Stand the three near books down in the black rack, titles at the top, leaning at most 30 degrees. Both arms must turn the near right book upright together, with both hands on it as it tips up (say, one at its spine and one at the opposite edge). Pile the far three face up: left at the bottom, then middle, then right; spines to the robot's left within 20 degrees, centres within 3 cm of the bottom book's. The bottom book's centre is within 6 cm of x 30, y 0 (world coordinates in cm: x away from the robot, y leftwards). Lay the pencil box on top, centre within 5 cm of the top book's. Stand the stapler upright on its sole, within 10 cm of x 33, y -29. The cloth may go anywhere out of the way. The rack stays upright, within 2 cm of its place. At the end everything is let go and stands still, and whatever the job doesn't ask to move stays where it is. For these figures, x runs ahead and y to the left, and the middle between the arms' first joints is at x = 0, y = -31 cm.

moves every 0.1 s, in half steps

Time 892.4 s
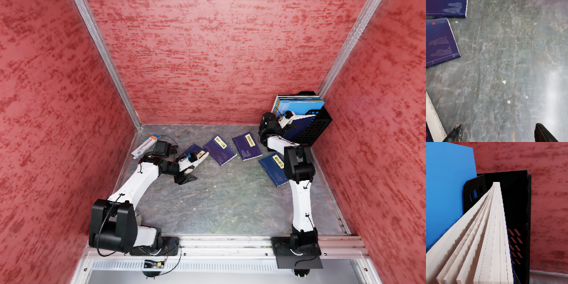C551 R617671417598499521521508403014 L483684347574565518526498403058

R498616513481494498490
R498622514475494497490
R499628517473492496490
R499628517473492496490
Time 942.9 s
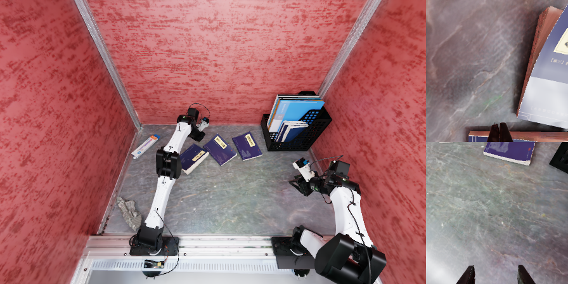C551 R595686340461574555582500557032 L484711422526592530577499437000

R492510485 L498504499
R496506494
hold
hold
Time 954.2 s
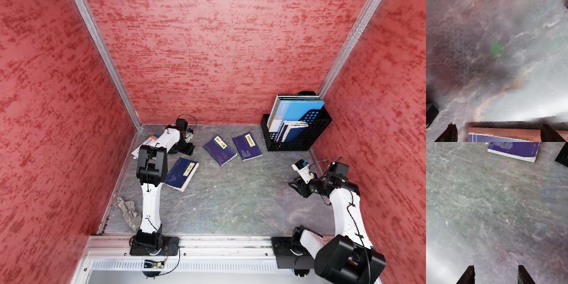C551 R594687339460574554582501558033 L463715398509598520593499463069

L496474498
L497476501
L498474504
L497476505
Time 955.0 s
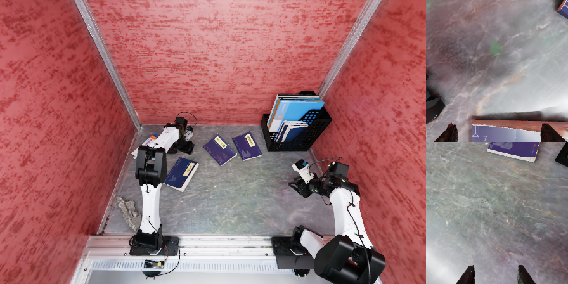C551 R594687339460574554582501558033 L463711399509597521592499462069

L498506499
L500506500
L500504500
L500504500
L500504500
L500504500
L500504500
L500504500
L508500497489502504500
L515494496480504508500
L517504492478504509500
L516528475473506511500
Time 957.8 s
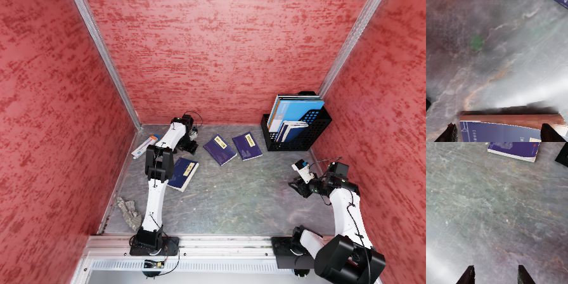C551 R594687339460574554582501558033 L467712397503600506591499458069

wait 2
L497514501
L496532500500498500500
L495544502
L494546508505496498500
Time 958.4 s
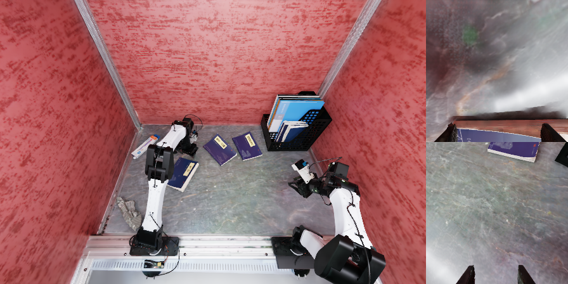C551 R594687339460574554582501558033 L466718395503600503591499458069

L496542514507496499500
L497540516507496499500
L500526520507496499500
L497526516505496498500
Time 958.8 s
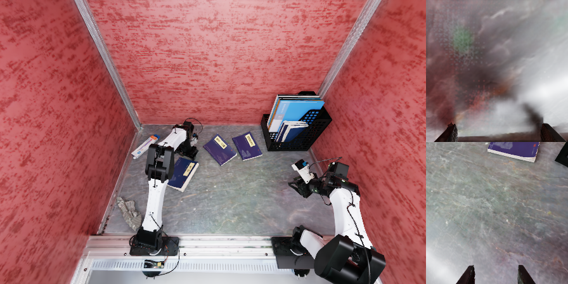C551 R594687339460574554582501558033 L467723395503600504591499458069

L496520509
L495516502
L494514499
L495514497
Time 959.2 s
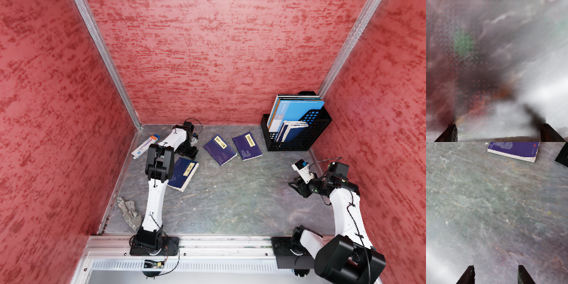C551 R594687339460574554582501558033 L467723396503600505591499459069

L491512491
L489512486
L486510482
L485508484497494501500
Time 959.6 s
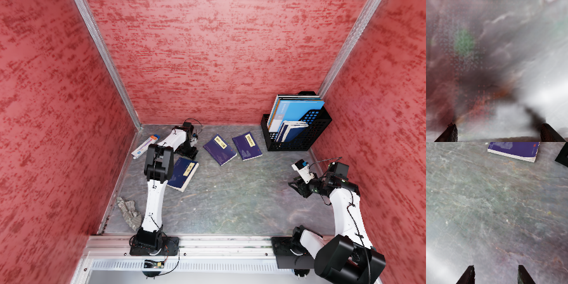C551 R594687339460574554582501558033 L467723396503600508591500458069

L476514475496490500500
L466520464495484502500
L456520457493476501500
L446520450490470502500
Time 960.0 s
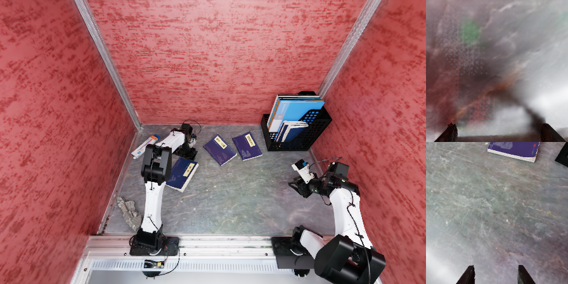C551 R594687339460574554582501558033 L465723394504599512593500462069

L432520437488462501500
L421520423488452501500
L416520407486448502500
L421520401484448501500
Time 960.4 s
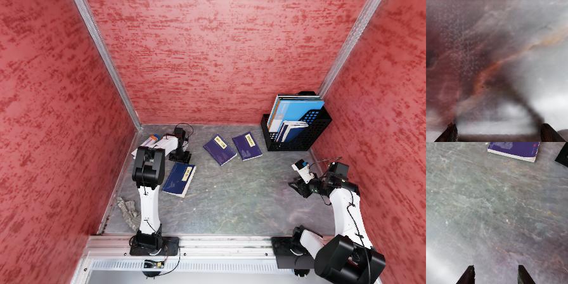C551 R594687339460574554582501558033 L457723387503599513598500478069

L436520410484456501500
L500500500500500500500
L500500500500500500500
L508502520497506501500
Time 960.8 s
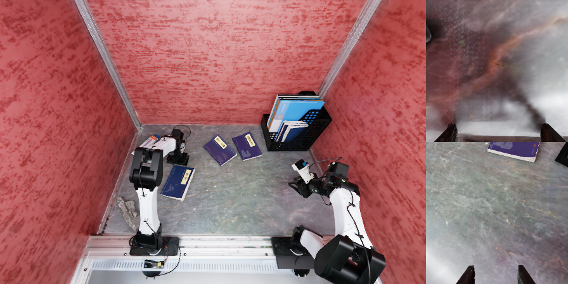C551 R594687339460574554582501558033 L455723384502599512599500483069

L502502510
L502502505
L501502507
L501478507
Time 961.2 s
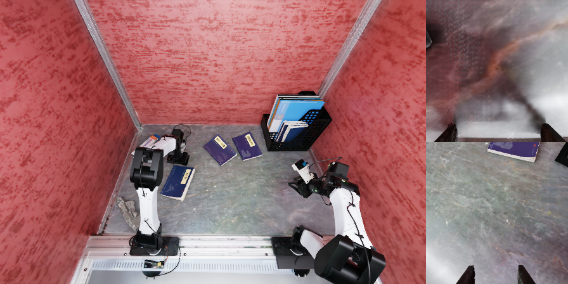C551 R594687339460574554582501558033 L455723384502599512599500483069

L502454505
L500432504
L500416504
L501428503
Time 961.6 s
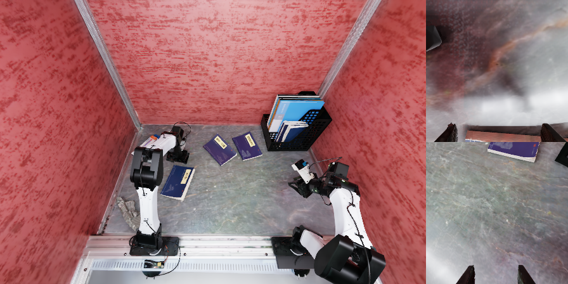C551 R594687339460574554582501558033 L455719385501600509598500483069

L501440503505502498500
L500454500507502499500
L500458504508502497500
L501458507510502498500
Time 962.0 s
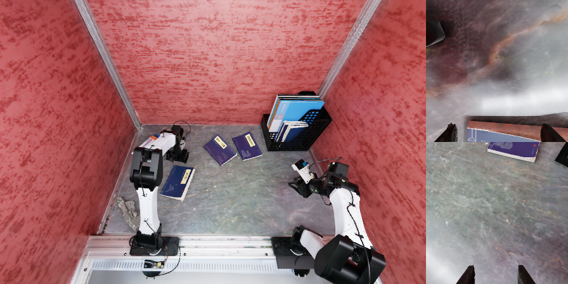C551 R594687339460574554582501558033 L455717384501600508598500482069

L502458510510502498500
L502464510510500498500
L500476509507500499500
L500492504
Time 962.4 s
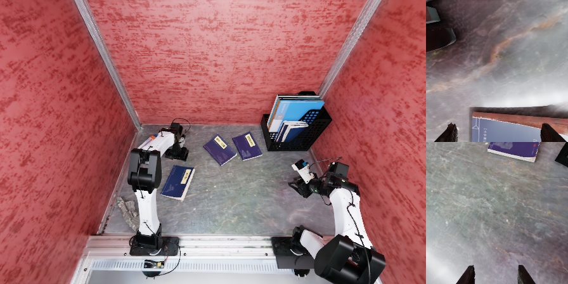C551 R594687339460574554582501558033 L455712385502599512598501482069

hold
hold
hold
R485500526495504506527 L484484477484504486491
R470498554489508515527 L468466451469510472491
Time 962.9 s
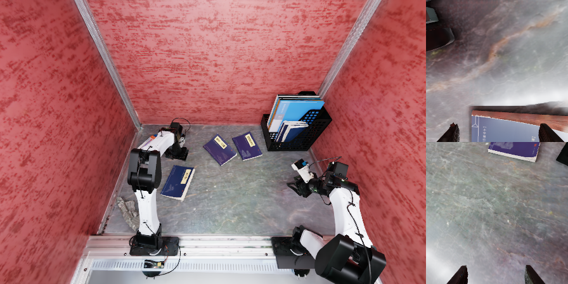C551 R593687340459574553582505558052 L455710384504599510598498480063

R453498582484512519515 L457472431460512459494
R453498595484520519500 L454494414453512449500
R443498597486526520500 L470512400450512441500
R438500599485530522500 L489512402454512434500
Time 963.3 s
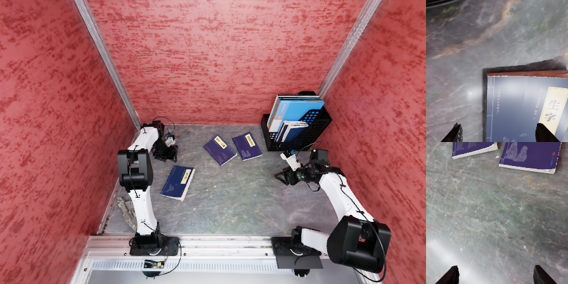C551 R581688351452575545581520555059 L445705375526596494594474480060

R423500596485530522500 L498506415463506429500
R414500597484530524500 L502498426469502426500
R402502591486530524500 L502490439477494423500
R393504586485532526500 L502486448482490421500
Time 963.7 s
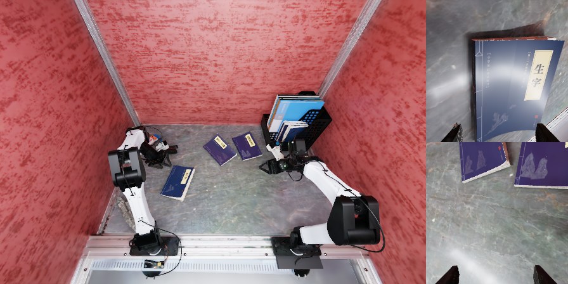C551 R565690363446575540582535545059 L441704367554583485581444485060

R380506576485532526500 L499508460491482421500
R371506572484532528500 L498530468495476422500
R361506560484530528500 L508532475493482439500
R355508553484530530500 L517522484493490459500
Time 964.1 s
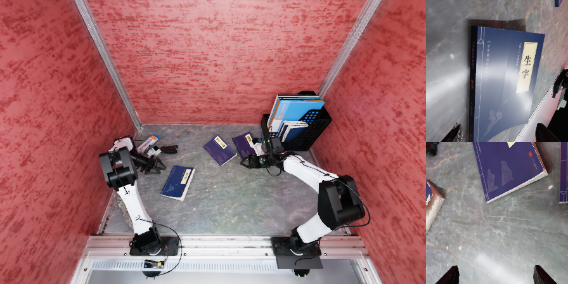C551 R542694369441573534580550532059 L437708363577563492563423493060

R349510539481530531500 L522504491494496475500
R344512530481530531500 L522498491493498481500
R344510517481528531500 L521500488490498484500
R344506506480528533500 L520502485487498485500
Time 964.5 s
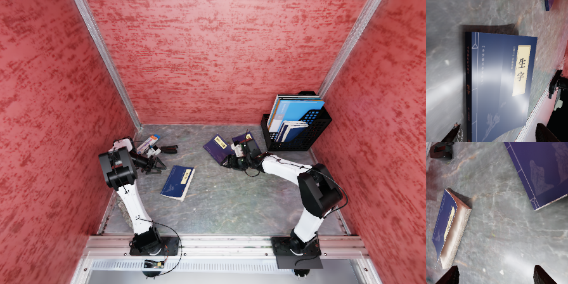C551 R516699368434570528575563517059 L438707364580560494559420491060

R346504493478528532500 L516504485488498488500
R348506484478526532500 L512508488489498490500
R350510471477526531500 L506504492494498495500
R354514462474524532500
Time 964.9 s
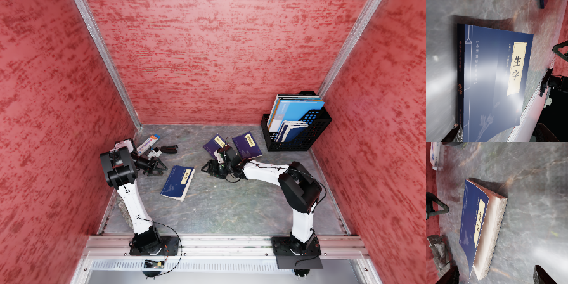C551 R491703359428566522568574502059 L440708362583555492555417496060

R358522450472524531500
R361528443472522531500
R405516471482520525500
R449500500494518517500
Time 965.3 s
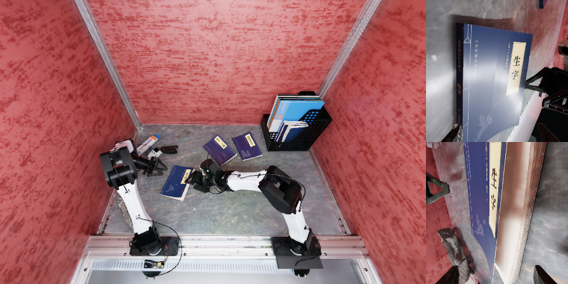C551 R472711345423562514561578487059 L440708362583555492555416496060

R483482527503516512500
R493476539508516511500
R495482533509512509500
R495484529510510507500
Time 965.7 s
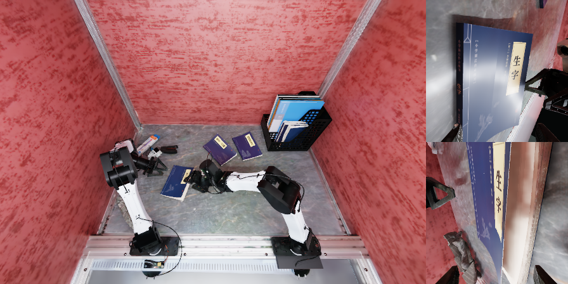C551 R471709347422560517558580484059 L440708362583555492555416496060

R495488524508506506500
R497494516505504503500
R498498508
R499504502
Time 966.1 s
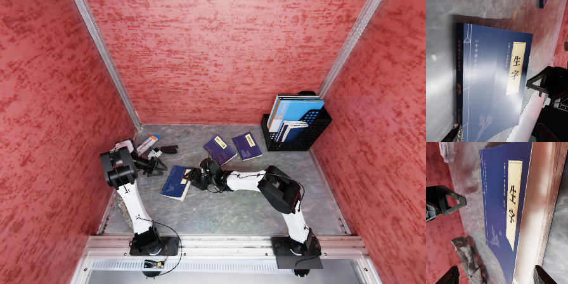C551 R471707350421557521555582485059 L440708362583555492555416496060

R502508496
R502508496
R502506496
R502506496
R502504496
R502504496
R502504496
R502504496
R502504496
R498530495 L499526497
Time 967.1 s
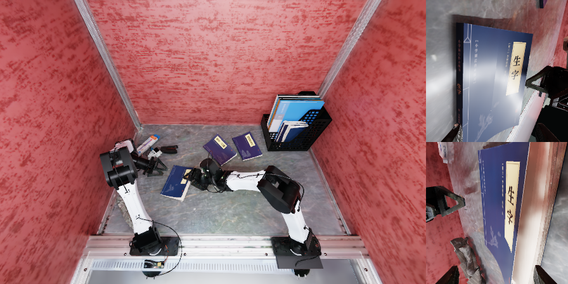C551 R471708350421558521555582485059 L440708362583555492555416496060

R495556496 L500552496
R495570496 L500562496
R498568495 L499562502
R496544494 L498556504
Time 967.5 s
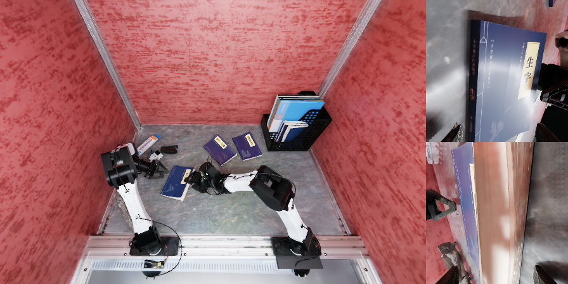C551 R470717351421558521556581484059 L440714361583555492555417495060

R496530494 L501548503
R502532492 L502536501
R506534492 L503530499
R504532491496500494500 L508522497
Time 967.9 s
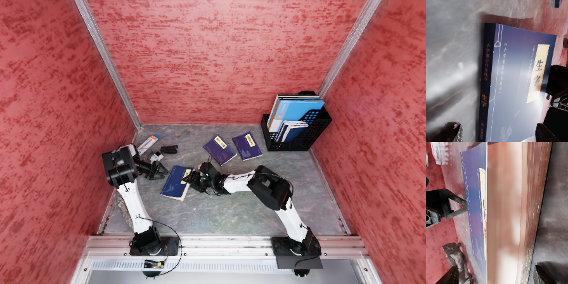C551 R468717352419555522553584486059 L440717361583556493555417495060

R500530491496500494500 L513520495
R494526493496500494500 L520520492
R489522495496500494500 L521518492
R493522492494500493500 L516518494498504504500
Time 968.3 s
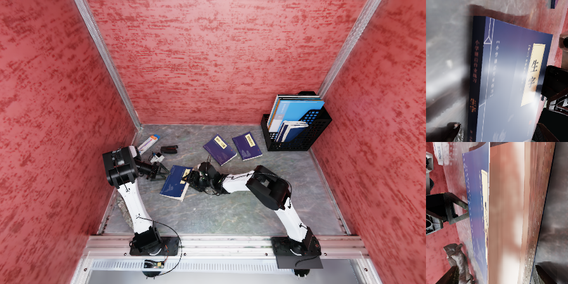C551 R467717352419554522552584487059 L443717360585553493553415498059

R493520492496500494500 L514518498500506504500
R491516491496500494500 L512516497500504504500
R486512491 L518514495500504504500
R484508492499500497500 L520512494
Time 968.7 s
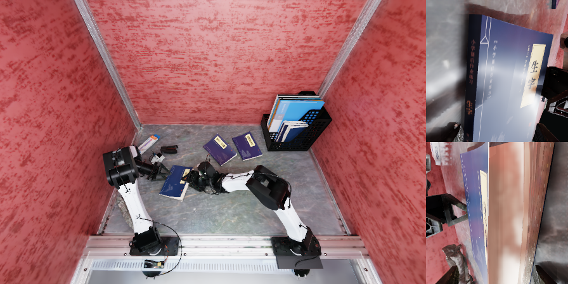C551 R467717353420556521554583486059 L443717360584554494554416498059

R482502491 L520510494497506501500
R482502491 L520510494496506500500
R482502491 L520510494496506498500
R484502492 L520510494496506498500
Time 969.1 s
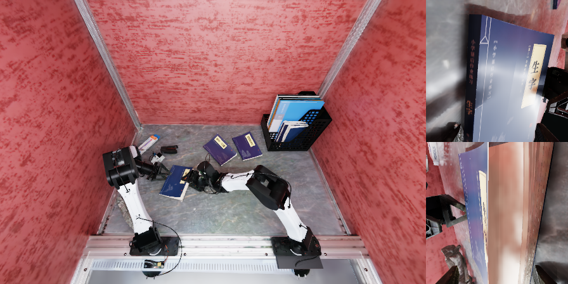C551 R467717353420556521555583485059 L443717360584554494554416498059

R484502492 L520510494496506498500
R484502492 L520510494496506498500
R484502492 L520510494496506498500
R482502491 L520510494496506498500
R482502491 L520510494496506498500
R484502492 L520510494496506498500
R484502492 L520510494496506498500
R482502491 L520510494496506498500
R484502492 L520510494496506498500
R482502491 L520510494496506498500
R480492495504498506500 L519510493495506497500
R477482498505498509500 L520508492493506497500
R477474498505498509500 L517498492493506497500
R477464498505498509500 L516490494495506496500
R478456496504498506500 L520476492492504494500
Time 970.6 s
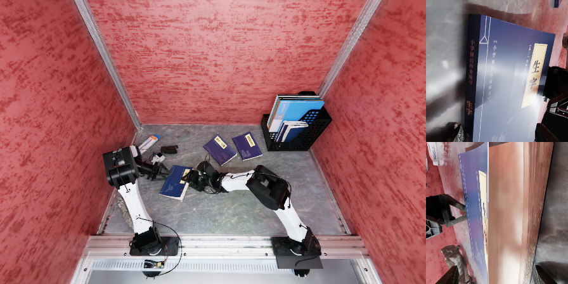C551 R467717353421557521555582485059 L443717360583555493555417497059

R478448494504498506500 L522462486489504490500
R478440494504498506500 L522452486489502490500
R481432493505498509500 L519444487489502490500
R479422492506496510500 L521438488489500490500
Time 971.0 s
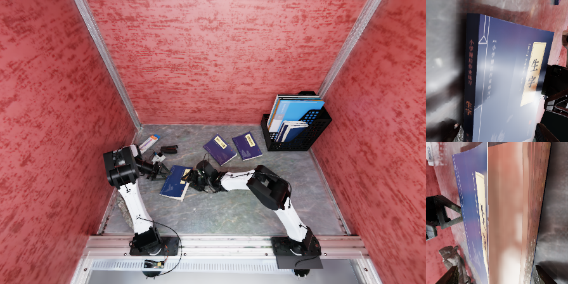C551 R467717352422560520557580483059 L444715360583555491555417497059

R477414492507494512500 L520434492492500489500
R474404490508490515500 L512438497495496491500
R469396490510488516500 L506442501499492493500
R465398490511482519500 L500454504503488495500
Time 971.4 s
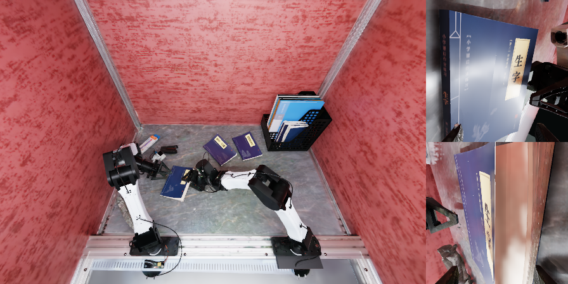C551 R467715352423561518558579483059 L445710359583554490554416499059

R465406490513480519500 L495466506504484495500
R469426485511476514500 L488478503504480495500
R476446484506474510500 L482486500504478495500
R476454484506470507500 L473488501506474496500
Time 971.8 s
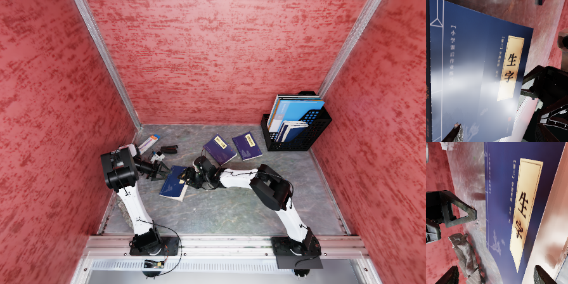C551 R462708351418556513556583491059 L445708357585553494553415504059

R475464482504466506500 L469486501508472497500
R478480485503466504500 L467484500509472500500
R483498485500468500500 L470484499509472500500
R486504487500470500500 L471486500509476500500
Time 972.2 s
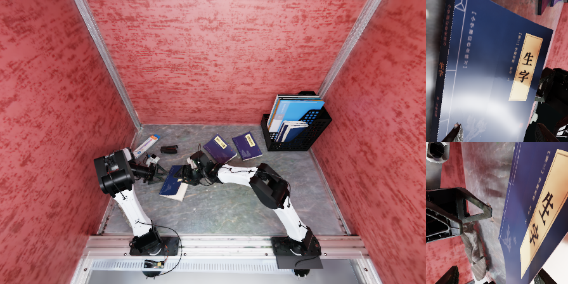C551 R458704350416554502554584500059 L442708354585553504552415510059

R486500487500472500500 L473490501509478500500
R484500492503478504500 L474504503509480500500
R482504496504480506500 L477516502509482500500
R487516500504486506500 L479524503510486502500
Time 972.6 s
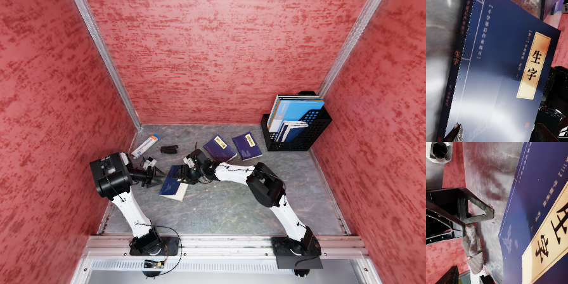C551 R456706350416553495553584506059 L440710352585552510551415513059

R490524502504490506500 L480526506510490502500
R497530501501494503500 L484522506506492501500
R499530502500498500500 L488522503503494499500
R508540506498502495500 L482530509503492504500
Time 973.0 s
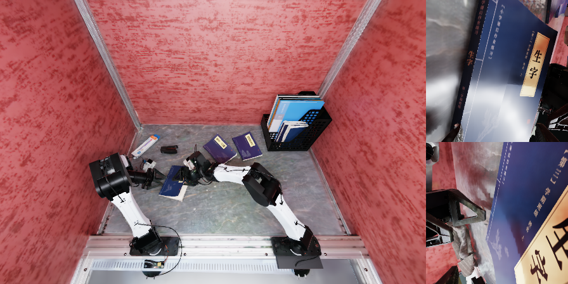C551 R456712350417555493555584505059 L440713351584553512552416512059

R515548511497506492500 L477536516506488507500
R516542514497506492500 L475534519506488507500
R530538512497506492500 L463522513505490504500
R541536511497506492500 L453510511503492504500
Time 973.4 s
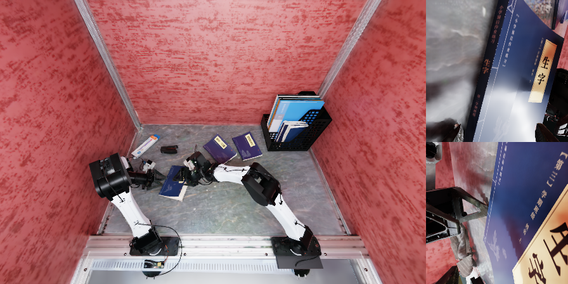C551 R456713350416554492553584506059 L438716353582555516554417513059

R546534511497506492500 L453506506
R557518511497508488500 L454484505
R566498511494508484500 L456466499
R558502508494508484500 L466470497
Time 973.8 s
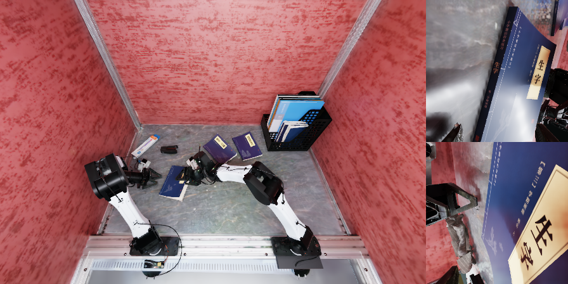C551 R461713352416553493553585505059 L432714354581556519555417513059

R543500503495506487500 L478482496
R524500496498502490500 L490492493
R519500493497502492500 L491496496
R519500493497502492500 L490498498
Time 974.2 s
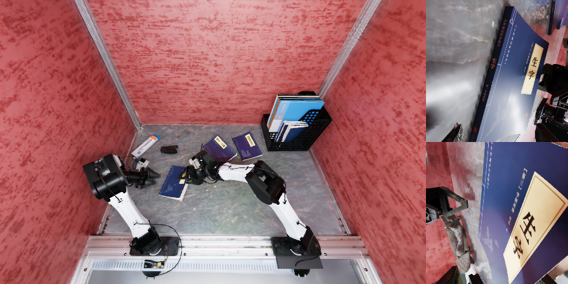C551 R463713353416555494555584504059 L431712353581556518554417514059

R519500493497502492500 L489498499
R516500494499502493500 L488500501
R511498496 L490500502
R505498498 L496502500
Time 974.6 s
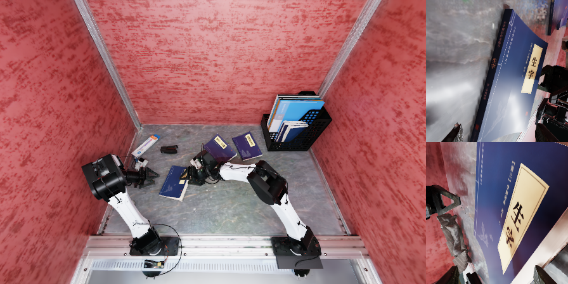C551 R465713352418558494558582502059 L429712354581556519555417513059

L499504497
hold
hold
hold
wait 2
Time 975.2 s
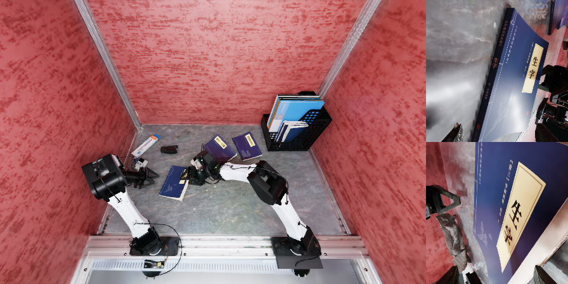C551 R465713352419558494558582502059 L429712353581556518554417513059

R538478531510500498500 L520462500506520510520
R579458562521502497500 L538424500515538520520
R616442586529502494500 L549424503522554528511
R628428594537502497500 L559436501529562532500
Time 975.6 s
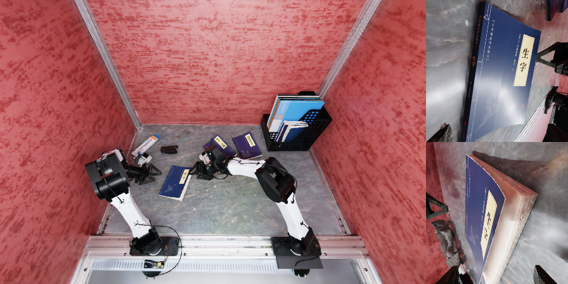C551 R479710362421562502562578505059 L434705354578562508562422498078

R627424578541496497500 L555466495529564532500
R625434559541492493500 L549490490527564531500
R627444545540490490500 L544496496532566531500
R632448538541490488500 L541494502536566531500
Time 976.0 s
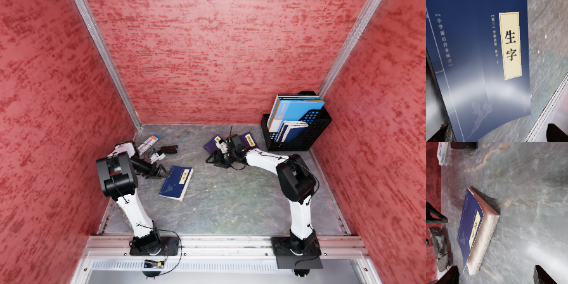C551 R502700373424564514566573518059 L443705352570571490566431469078

R639450528539490488500 L539492507541566530500
R641450520540490486500 L536494513543566531500
R642450510539490483500 L536496517544568529500
R640452498537488482500 L535498519544568529500
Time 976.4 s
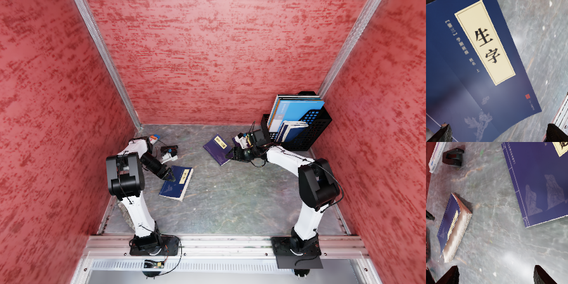C551 R528693377430567526572564529059 L451706351555581479557445439078

R642458485536488480500 L535498523544568528500
R642462476537486478500 L535498525545568526500
R641468460534486474500 L536496526546568524500
R636472451534484474500 L537494529547568522500
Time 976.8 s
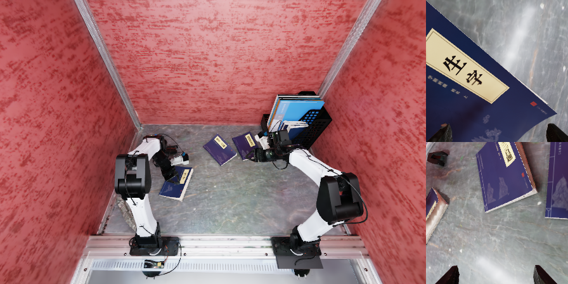C551 R554687373438569537578549539059 L458708352538589476536462415078

R630478435533484472500 L542492529545568521500
R625484427532482471500 L543492527545568521500
R614490414528482469500 L545492526543568521500
R605492410526480468500 L547492527544568519500
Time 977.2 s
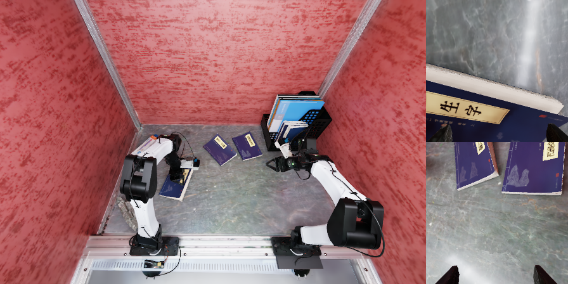C551 R577685361449572547584530546059 L465709353521596480505479402078

R586500402524480467500 L549506523544568519500
R575506398523480466500 L551518522544568519500
R559514395520478467500 L535514523536546513500
R551518398517478468500 L519500529529526505500
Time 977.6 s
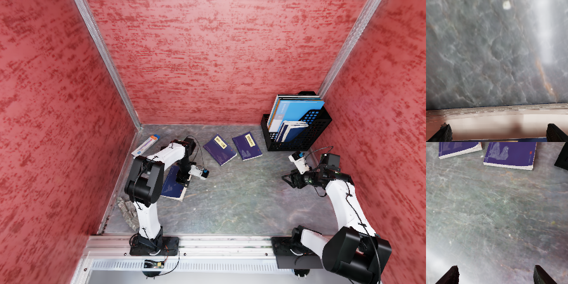C551 R592686345460575554586509551059 L472713352508599488475490404078

R525514432512480479500 L508488530522510500500
R503506466505482489500 L503484526518504500500
R490500493503484499500 L504484520514502498500
R490498502501490503500 L505484518514500498500
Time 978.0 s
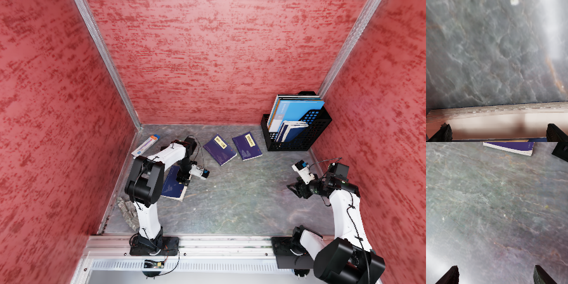C551 R595687338464576554583500556059 L472713354507599492473494404078

R491496505503494504500 L505486513512500497500
R490496506502494505500 L505490509507500499500
R492494507502496505500 L504498502
R493494506502498505500
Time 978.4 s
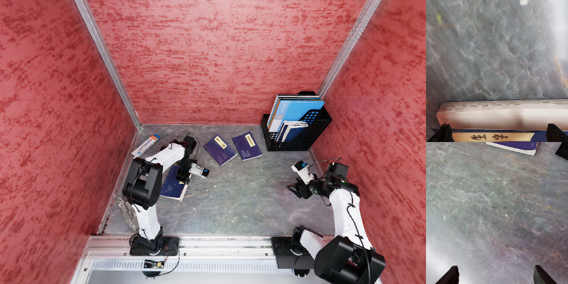C551 R595688338463576553582501557059 L472711356508600497472499404078

R495492506
R496490505
R497492505
R500492504
